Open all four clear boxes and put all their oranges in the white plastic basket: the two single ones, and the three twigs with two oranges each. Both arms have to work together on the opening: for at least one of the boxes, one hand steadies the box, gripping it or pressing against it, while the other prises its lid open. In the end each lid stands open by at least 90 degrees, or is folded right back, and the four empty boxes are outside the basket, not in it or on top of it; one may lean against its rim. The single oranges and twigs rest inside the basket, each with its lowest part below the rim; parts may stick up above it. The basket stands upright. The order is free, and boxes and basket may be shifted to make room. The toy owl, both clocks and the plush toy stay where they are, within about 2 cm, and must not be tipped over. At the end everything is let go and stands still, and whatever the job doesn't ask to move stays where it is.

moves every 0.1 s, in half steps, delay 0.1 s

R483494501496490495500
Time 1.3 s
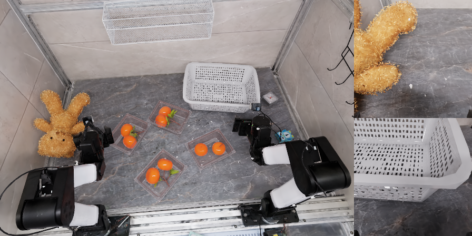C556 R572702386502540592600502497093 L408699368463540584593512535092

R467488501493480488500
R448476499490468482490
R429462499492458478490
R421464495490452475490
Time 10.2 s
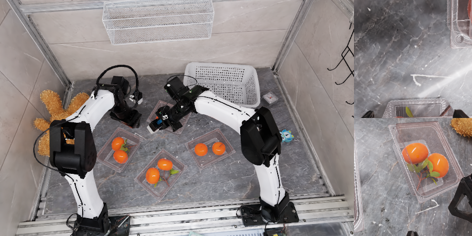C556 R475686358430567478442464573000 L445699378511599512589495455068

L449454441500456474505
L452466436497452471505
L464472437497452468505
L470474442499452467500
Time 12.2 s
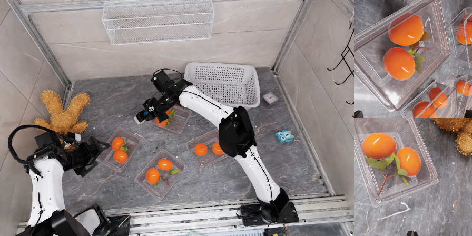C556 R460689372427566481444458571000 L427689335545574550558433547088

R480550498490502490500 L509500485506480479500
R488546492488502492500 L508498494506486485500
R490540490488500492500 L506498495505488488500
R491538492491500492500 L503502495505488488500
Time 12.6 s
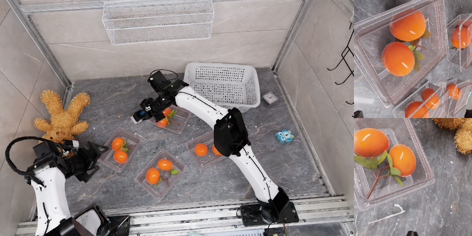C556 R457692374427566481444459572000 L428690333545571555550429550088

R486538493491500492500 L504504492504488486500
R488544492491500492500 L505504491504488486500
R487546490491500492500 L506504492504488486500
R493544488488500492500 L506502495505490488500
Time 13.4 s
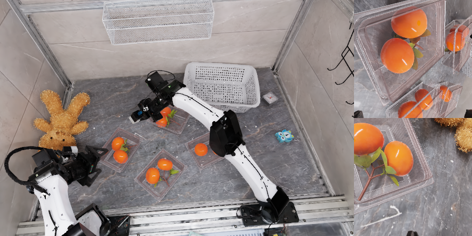C556 R455695376428566481443459571000 L428690331545566560541425552088

R500530484491500492500
R499530486492500494500
R500522490493502495500
R502514496
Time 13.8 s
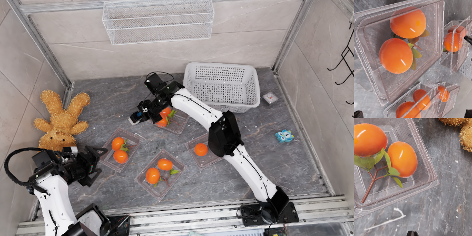C556 R454697374429567478442463573000 L429691331546565561539424552088

R503508500
hold
hold
R500498503
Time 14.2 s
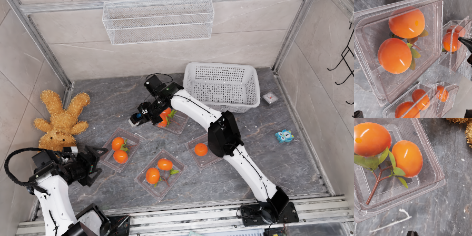C556 R455699373430568478442465574000 L429690331546564561538423551088

R498494504
R500492503
R500492503
R500492503
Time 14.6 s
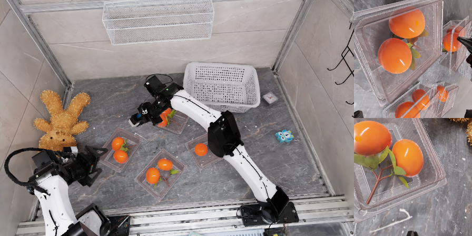C556 R454700373430568478442465574000 L429691331546564561538423551088

R501492502
R501492502
R499508498 L516518500498500501500
R496522495 L530534502
R496520493 L527534501
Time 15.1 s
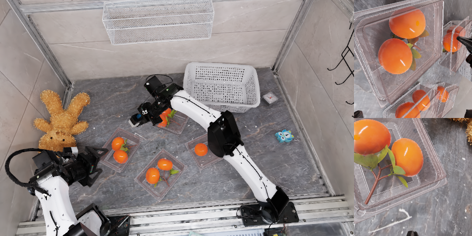C556 R455703373431569477442466574000 L431693330547564561538423551088

R494510492504498505500 L519530505497496503500
R486498493506498508500 L510524510498492504500
R487494490508498509500 L512526508498494504500
R484486490508498509500 L509524508498494504500
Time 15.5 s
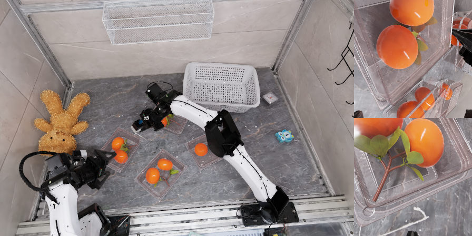C556 R456712372432570476441469575000 L436697330549563560538423551088

R484476490509498511500 L500516513499492506500
R485470494509498511500 L499510514499494506500
R488470495508498509500 L497506515499494506500
R488470495508498509500 L497504515499494506500
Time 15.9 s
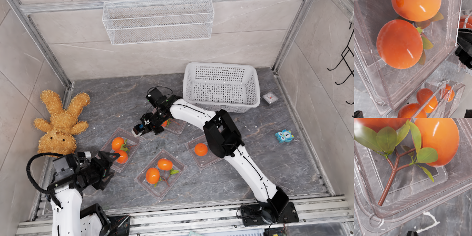C556 R455715370432569476442468575000 L438699331548564561537423552088

R489474493506498508500 L499506514499496506500
R490474490506498508500 L497506513499496506500
R489472493505498506500 L495504512501496504500
R491470495505498506500 L492504509499496506500
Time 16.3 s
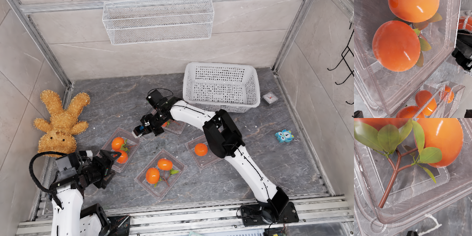C556 R455716369431569477442467574000 L439700332548564561537423552088

R492466496505498506500 L492504506499496506500
R492468496504498505500 L494504505499496506500
R493468498504498505500 L494504505
R493468498504498505500 L495504504
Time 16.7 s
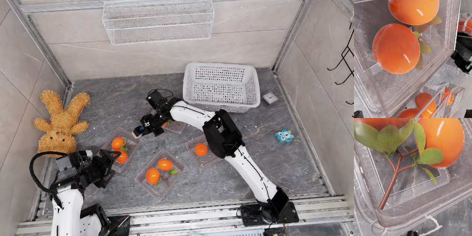C556 R455716370431568477442466574000 L438700332546564561537423552088

R493468498 L495502504
R495470497
R496478498
R499490498
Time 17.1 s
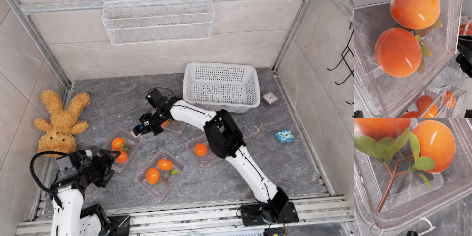C556 R454713369430568478442464573000 L438700333545565562538424553088

hold
R500504500
R500504500
R500504500
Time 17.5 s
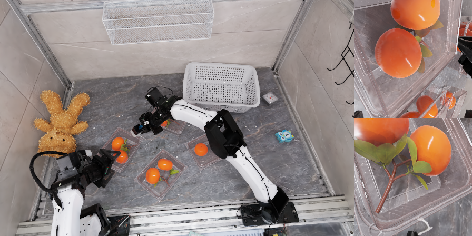C556 R454712369430568478442464573000 L438700333545565562538424553088

R500506500
R500506500
R500506500
R500506500
R500506500
R500506500
R500508500 L504498505
R499508498 L506498511
R499508498 L507498515
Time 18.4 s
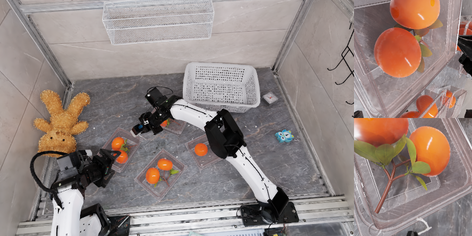C556 R454711369430567478442464573000 L439700333546564561538424552088

R499508496 L504496517
R496508493 L500494518
R495508491 L498490517
R496508488 L495486517507496496500
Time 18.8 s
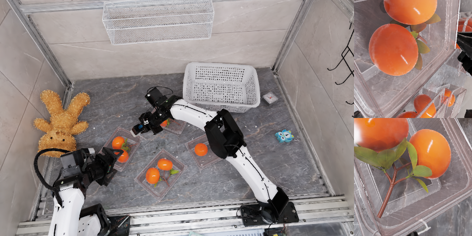C556 R454711369429567478442463573000 L440700334546565560538424552088

R496510485 L494480515513498494500
R496510483 L494476515520498489500
R496510480 L497478513524500485500
R498510478 L496480511518496478500
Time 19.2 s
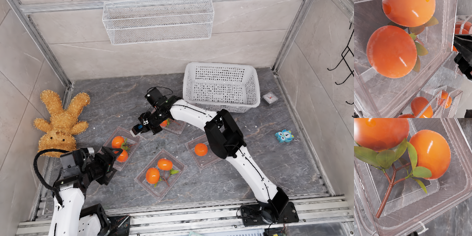C556 R453711370429567479442461572000 L439700335547562563534421551088

R499508480496500495500 L496476514513490471500
R501508479495502494500 L492476519499484467500
R501506479496500495500 L492478522489480465500
R499504477495500497500 L491480523481476464500
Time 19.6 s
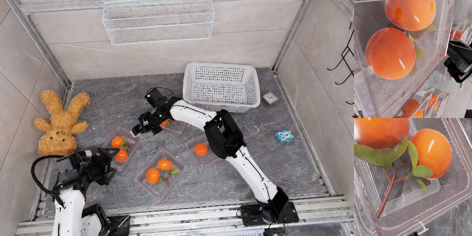C556 R453713370429567479443462572000 L438700336549557567520419555088

R496498480 L486480524478474466500
R493490482 L488480520485480476500
R493486485 L485482520482478478500
R496488493 L483486517475474476500
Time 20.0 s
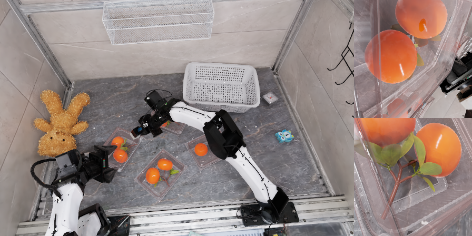C556 R452714366430568477441464572000 L437700338550558565502425566088

R506490511 L478486518471468474500
R512494524 L476490515467466473500
R511500520 L482494507474474480500
R511502520 L488496504483482488500
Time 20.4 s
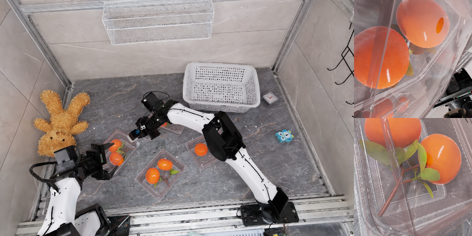C556 R451712364430567476440464572000 L435699340549561563485435574088

R507502515 L490494503491488495500
R502500509 L491494502495492497500
L491492502496494498500
L493492504
